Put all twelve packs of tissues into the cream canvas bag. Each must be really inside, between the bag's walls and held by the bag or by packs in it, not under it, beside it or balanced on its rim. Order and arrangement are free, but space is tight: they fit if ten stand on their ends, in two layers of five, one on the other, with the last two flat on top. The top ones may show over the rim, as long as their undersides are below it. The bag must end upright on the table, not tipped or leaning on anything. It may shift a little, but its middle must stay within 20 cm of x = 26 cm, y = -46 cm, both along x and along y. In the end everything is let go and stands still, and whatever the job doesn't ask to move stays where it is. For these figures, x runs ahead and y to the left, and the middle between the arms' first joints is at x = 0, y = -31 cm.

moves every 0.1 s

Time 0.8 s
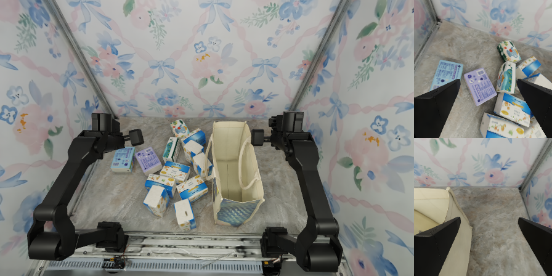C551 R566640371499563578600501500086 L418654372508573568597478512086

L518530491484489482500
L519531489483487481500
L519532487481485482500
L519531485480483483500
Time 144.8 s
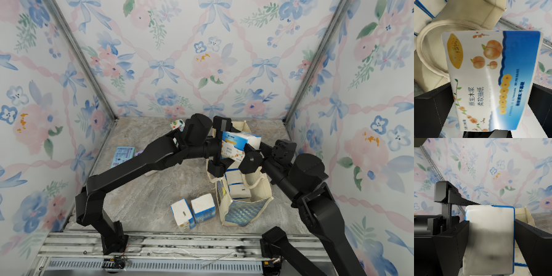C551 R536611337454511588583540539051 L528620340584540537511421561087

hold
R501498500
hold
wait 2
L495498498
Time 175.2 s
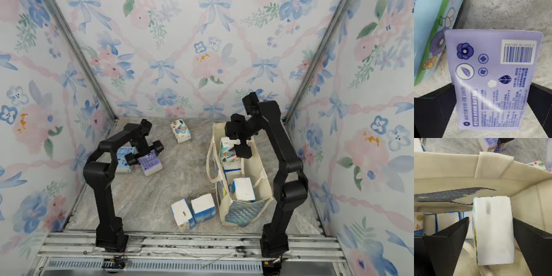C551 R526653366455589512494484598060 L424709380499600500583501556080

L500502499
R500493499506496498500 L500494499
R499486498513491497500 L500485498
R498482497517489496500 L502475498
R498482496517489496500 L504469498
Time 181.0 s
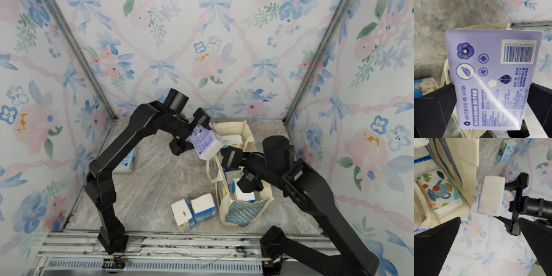C551 R522621334445545570422442476086 L502632357568570522562430535080

L538472492506502487490
L524485496503501492490
L511493498502501496490
L504497500
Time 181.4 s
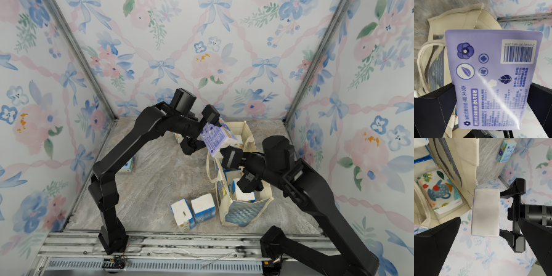C551 R522621334445545570422442476086 L510627356574563524555423532080

L505498500501500498490
L505496499
L505498499
L504497499500500498490
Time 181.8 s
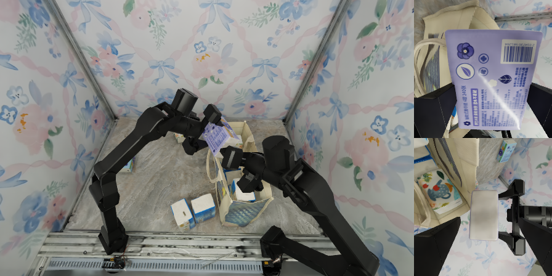C551 R522621334445545570422442476086 L512626356575561524554421531080

L504497499
L505498499501501498490
L505497499
L505498499
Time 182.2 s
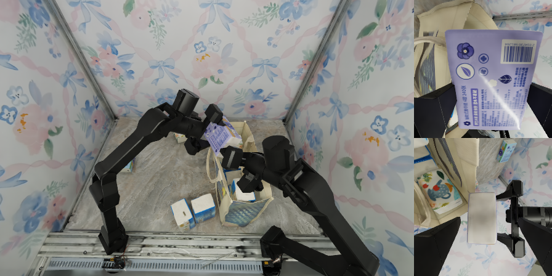C551 R522621334445545570422442476086 L514626355577559524552420530080

L504497499500500499490
L503498499
hold
hold
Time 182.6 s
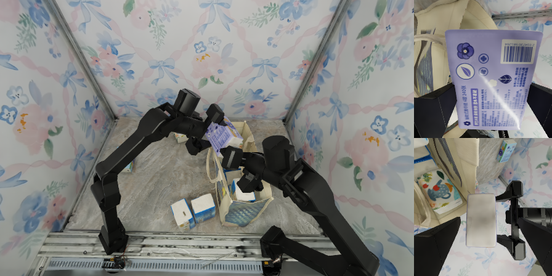C551 R522621334445545570422442476086 L515625355577559524552420530080

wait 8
R500503504
R501505508
R501508509
R500508508
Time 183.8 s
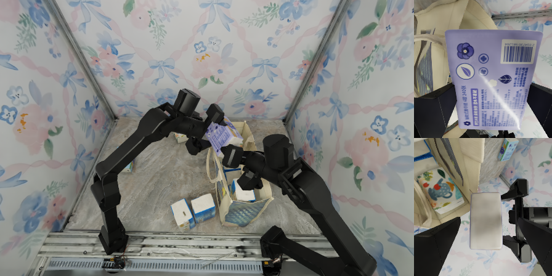C551 R522622336445545571422442477086 L515625355577559524552420530080

R500507507
R500505504
R498504504
R496503505
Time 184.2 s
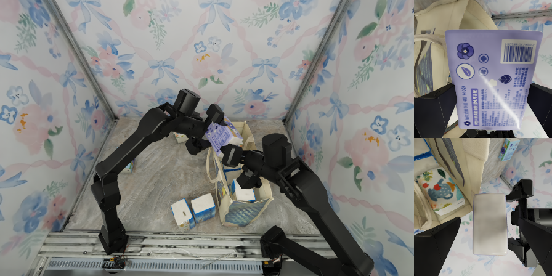C551 R522624338445545571422442476086 L515625355577559524552420530080

R496503506
R497503505
R497503504
R497503504
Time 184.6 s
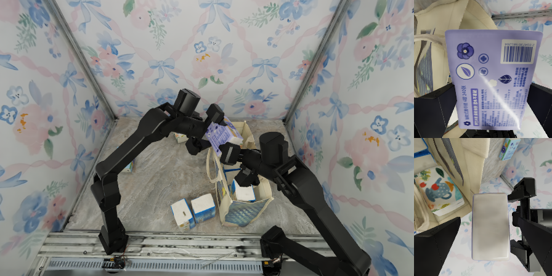C551 R521625340445545571422442476086 L515625355577559524552420530080

R496503504
R497503504
R497503504
R497502504
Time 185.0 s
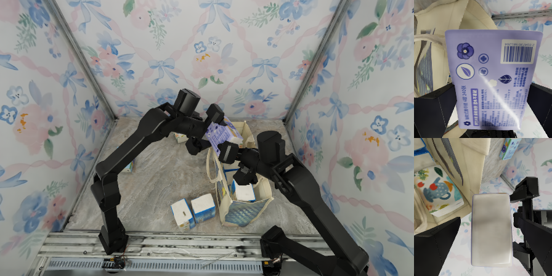C551 R520626342445545571422442476086 L515625355577559524552420530080

R497503504
R497503504
R497503504
R497503504
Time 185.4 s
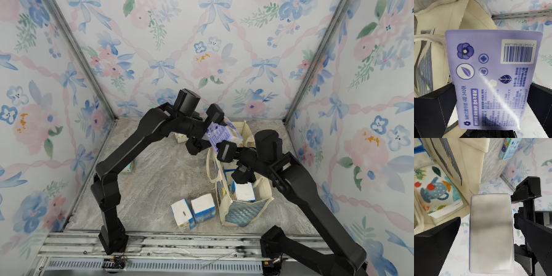C551 R519626343445545571422442476086 L515625355577559524552420530080

R498503503
R499502501499500500460
R500501501500500500460
R500501501500500500460
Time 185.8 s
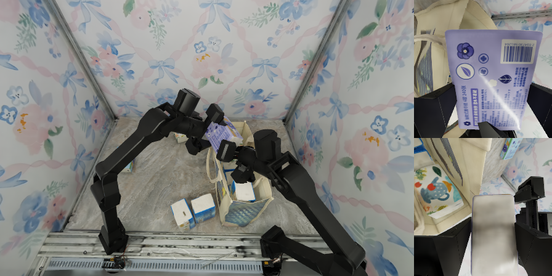C551 R519627344446545571422442477050 L515625355577558524551420530080

R499502500500499500460
R499500499500499500460
R499501500499500500460
R499499500500500500460
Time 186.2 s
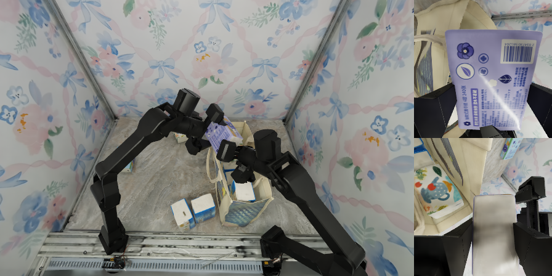C551 R519627344446545571422442477042 L515625355577558525551420530080

R500500500500500500460
hold
hold
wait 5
L500499500500500499514
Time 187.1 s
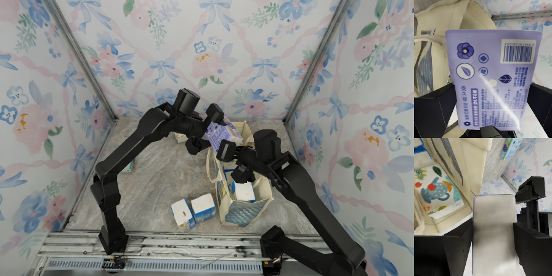C551 R519627344446545571422442477042 L515625355577558525551420530080

L500499500500500499507
L500500500500500500507
hold
hold
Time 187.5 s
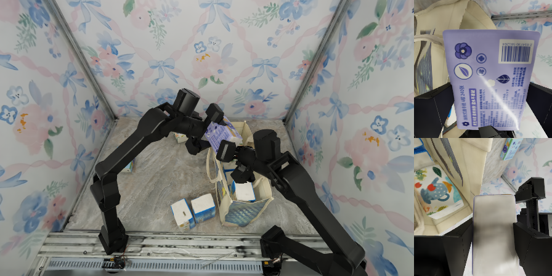C551 R519627344446545571422442477042 L515625355578558525551419530087

hold
hold
L495497498
L490494497
L488491496
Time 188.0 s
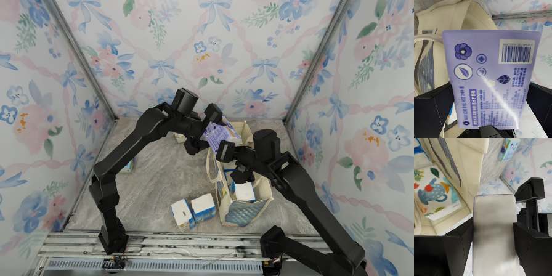C551 R518627343444545569423441475041 L513624354577559524551420530087

R502500499494504503490 L489491496
R506501499488508506490 L489490497
R507502498485510508490 L488490497
R509503499485511508490 L488490498
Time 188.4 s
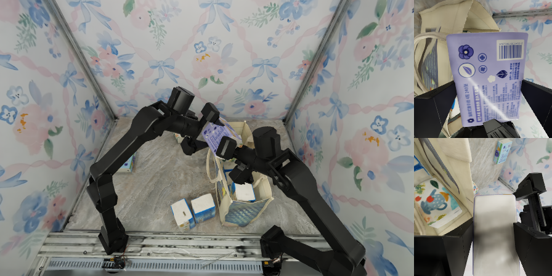C551 R518626342445550567427432490041 L510622353578559523551420530086

R509503499485512507490 L487490499
R506503497485510507490 L488493499
R504501496486510508490 L489497500501500501500
R505501496486510508490 L489497501501499502500
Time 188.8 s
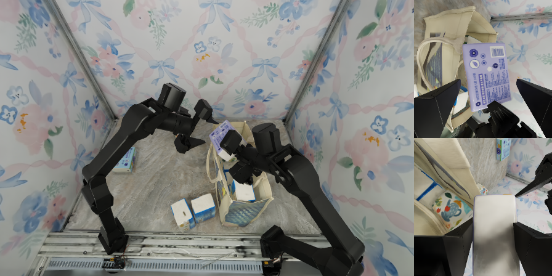C551 R521627341450557565433427513041 L506619353578558524551419530084

R500500500500500500490 L500500500500500500500
R500500500500500500490 L500500500500500500500
L499502501
R502500499497502502490 L497499501
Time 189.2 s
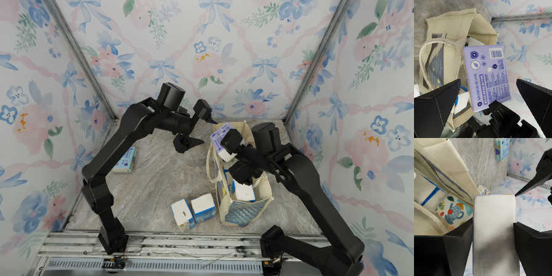C551 R521628341450559563436426520041 L505619353577559524552420530084

hold
hold
R502500501499502500490 L498499500
R503500501498504500490 L496499500501499501500
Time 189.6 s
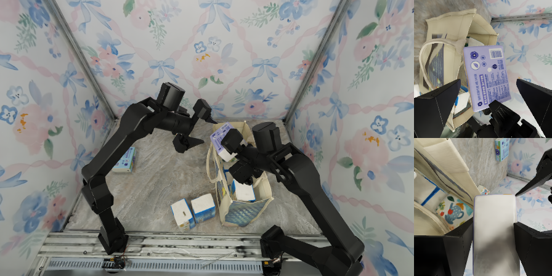C551 R522628341451560563436426521041 L505619353577559525552420530084

R504500498493507503490 L492499502
R505502496488509506490 L491500502501499502500
R505503495485510507490 L489502505501498503500
R504503495484511508490 L488504506502498504500
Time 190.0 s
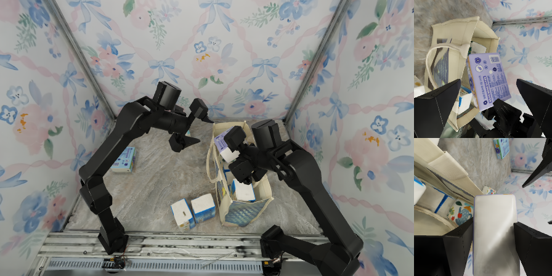C551 R523628339454566559446426540041 L501619354575561527554421529084

R504504494483511507490 L488505508502498504500
R504505494483511507490 L489506508502499504500
R505506494483511506490 L491507509502498503500
R504507495483511506490 L491509510501498504500
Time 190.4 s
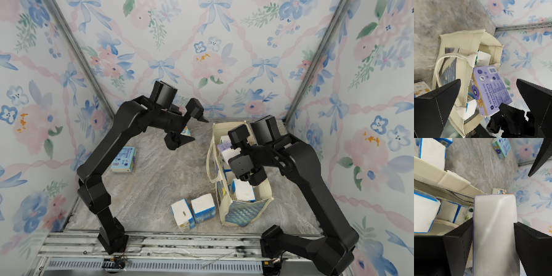C551 R525630337456575550460434564041 L497622358571564530557423528084

R504508496483511506490 L492509510501498504500
R504510497483510506490 L492508510502498504500
R503512499483509505490 L493509510502498504500
R503514500483509504490 L493510511502499504500
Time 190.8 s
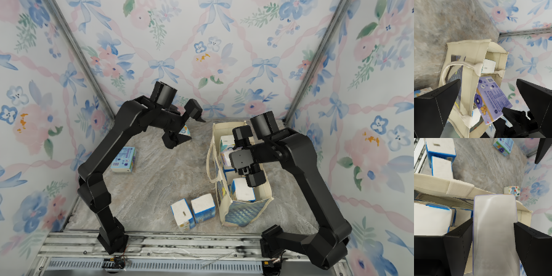C551 R526633336456581539473447580041 L494625361567566533560425528084

R502508500490506502490 L496505507
R502508502491505502490 L497506506501499502500
R502511503489506503490 L496508508501499503500
R503515506487507503490 L494510510501498504500
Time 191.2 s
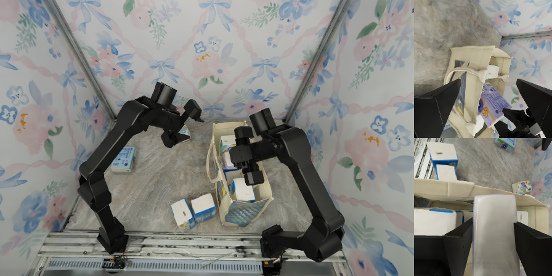C551 R527638337456585529484461591041 L492628365564569535563427528084

R502514506488506502490 L494510511502498504500
R501512506490504501490 L495510509501499504500
R500510507492503501490 L496509509501499503500
R500509510494503501490 L495508510501498503500
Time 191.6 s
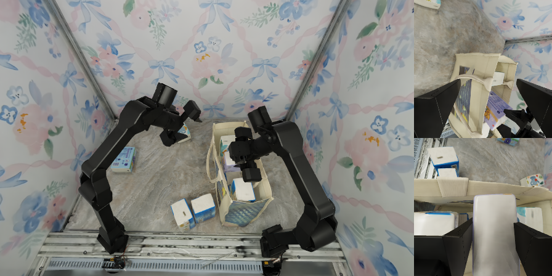C551 R527643340456588520490473596041 L490631368560571538566430528084

R500509511494503501490 L495510510501498504500
R499509512494503501490 L496510510502499504500
R499509512494502500490 L496511510501499504500
R500508509495502500490 L496509509501499503500
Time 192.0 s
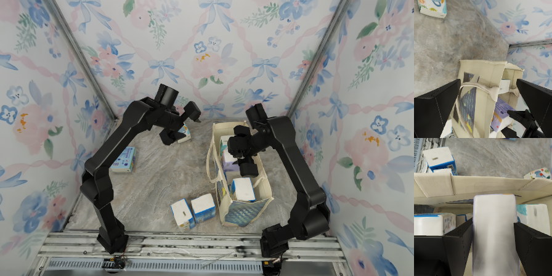C551 R527647344456589514494481598041 L488635372555573540569433527084

R499506510496501500490 L496508508501499503500
R499505512 L496510509501499503500
R498505514 L495510511502498503500
R499505514498501500490 L495511511501498504500
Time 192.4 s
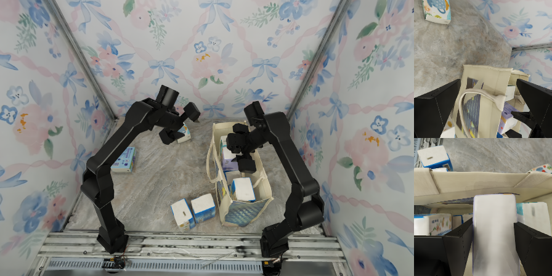C551 R527649348456589512495484599041 L486638375552574542571435527084

R499505513 L496510510501499504500
R499504511 L497508509501499503500
R500503510499500499490 L497507507501499502500
R500503510 L497508507501499502500
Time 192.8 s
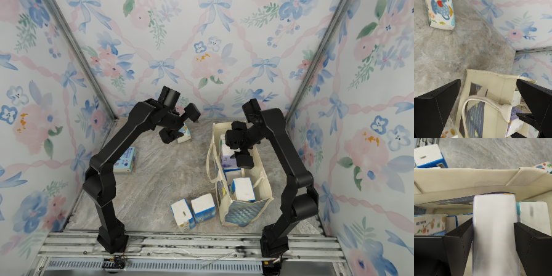C551 R526650353456589511495486599041 L485642379548576544573438527084

R500503509 L497507507501499502500
R500503507499500500490 L497506506501499502500
R500503506 L498505505
R500502506 L498505504500500502500
